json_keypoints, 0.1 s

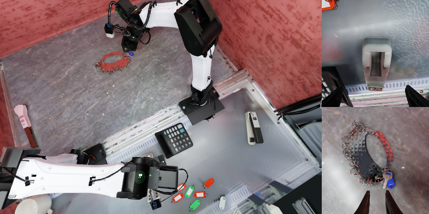R 386 -98 99, 29 43 -85, 82 -57 -1, 20. L -164 46 95, -1 -2 -100, 17 99 -2, 90. Camera -142 -30 714, 27 -12 -95, -47 -88 -2
{"right": {"points": [350.7, -149.7, 201.9, 369.3, -86.7, 99.5, 402.2, -109.8, 99.2]}, "left": {"points": [-163.7, 49.0, 214.6, -155.3, 100.4, 93.3, -173.5, -8.1, 96.0]}}

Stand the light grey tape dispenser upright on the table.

{"right": {"points": [350.7, -149.8, 201.9, 369.3, -86.7, 99.5, 402.3, -109.8, 99.2]}, "left": {"points": [-163.0, 50.9, 211.5, -152.2, 105.1, 91.7, -171.2, -2.9, 91.3]}}
